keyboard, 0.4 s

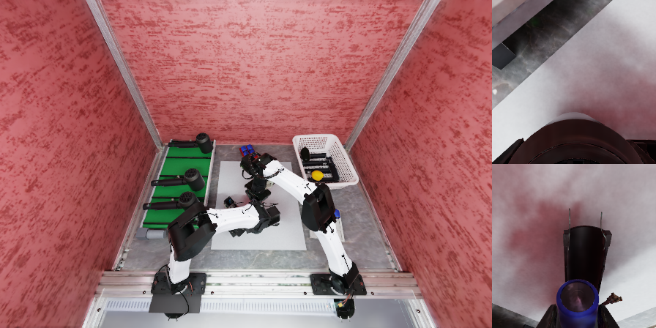R 47 803 434, -12 99 -12, 70 -1 -71, 28. L -41 821 353, -45 77 45, 72 0 70, 74. Camera 893, 1 78 63, 100 -1 0

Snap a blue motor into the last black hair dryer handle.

R> x28 L> x41
